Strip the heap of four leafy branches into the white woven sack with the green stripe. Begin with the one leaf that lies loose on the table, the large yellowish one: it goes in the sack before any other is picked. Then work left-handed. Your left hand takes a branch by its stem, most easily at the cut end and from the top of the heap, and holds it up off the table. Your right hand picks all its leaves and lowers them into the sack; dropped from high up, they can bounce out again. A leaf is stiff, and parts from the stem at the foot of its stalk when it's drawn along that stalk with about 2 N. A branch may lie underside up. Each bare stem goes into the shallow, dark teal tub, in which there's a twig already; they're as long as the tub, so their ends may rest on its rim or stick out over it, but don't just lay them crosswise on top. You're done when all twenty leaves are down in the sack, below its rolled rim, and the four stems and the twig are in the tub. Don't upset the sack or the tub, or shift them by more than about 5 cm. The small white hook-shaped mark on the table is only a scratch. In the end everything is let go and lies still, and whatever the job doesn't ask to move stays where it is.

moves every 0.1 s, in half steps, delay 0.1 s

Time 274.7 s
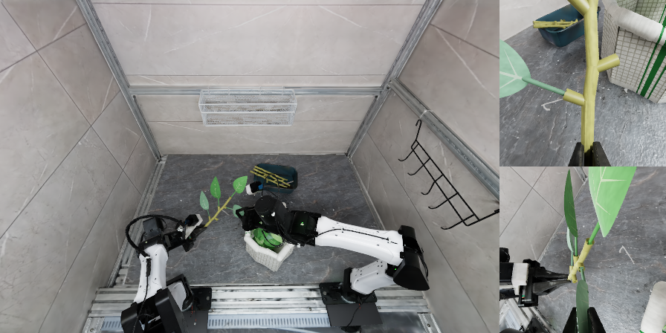C550 R490664338428549549569555548008 L456696337571543555557510418008

R510486501504484518492 L480524504485486507492
R512482501505486516492 L476528504483484508492
R512480499505490514492 L474530504481482508492
R504480498505490514492 L480524502484486505492
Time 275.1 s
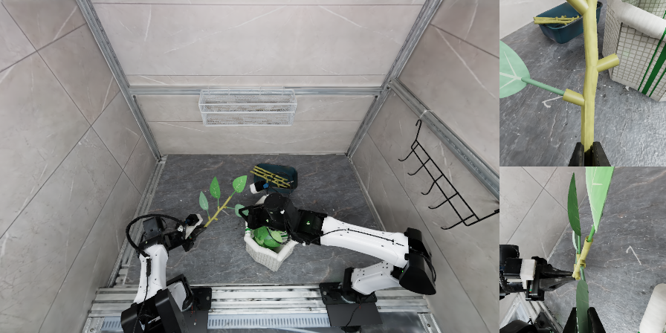C550 R492663339423545546564558550008 L454698338568547556560508420008

R490504495503490506492 L498508498
R486530497500490498492 L506498497
R486538499500492496492 L510494497504504498492
R486538499500492496492 L510492497506506495492
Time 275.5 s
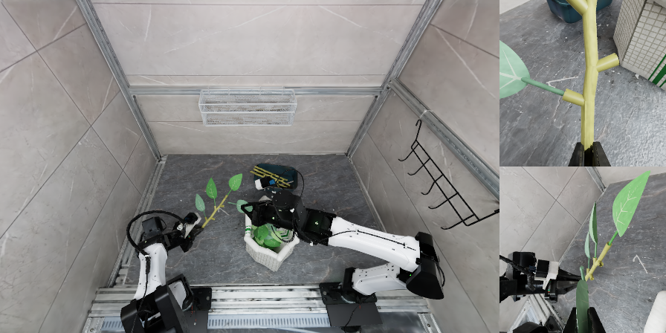C550 R494657338420539546560561552008 L451701338563553556565504424008

R486538499500492496492 L510492497506506495492
R488532501498494496492 L510492497506506495492
R490522501 L510492497506506495492
R494512501 L510494497506504495492
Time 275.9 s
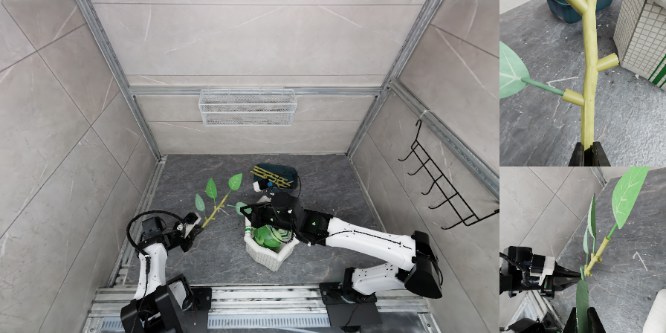C550 R493661338420541544559560553008 L451701338563553556564505424008

R498504500 L508496497504504498492
L506498497
L504500498
L502502498
